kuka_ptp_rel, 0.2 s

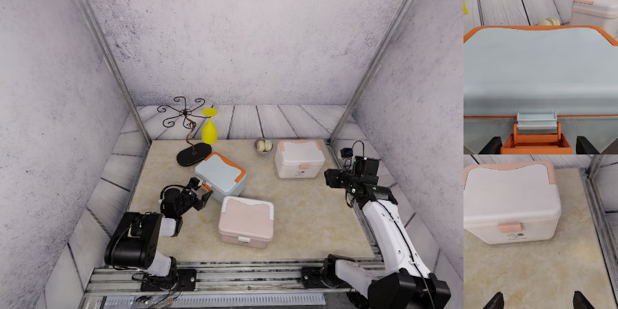R joints -11 62 57 -36 -5 -4, 329 -352 245, 75 -5 -65, -7 -100 0, 58. L joints -4 87 16 54 34 9, 338 184 121, 74 -62 -26, -64 -77 1, 58. Camera -121 75 900, 65 -2 -76, -2 -100 1

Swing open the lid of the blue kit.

R: GRIP(58.9)
L: PTP_REL {A1 0.73, A2 -3.36, A3 -0.24, A4 -7.22, A5 1.00, A6 0.71}
L: GRIP(58.4)
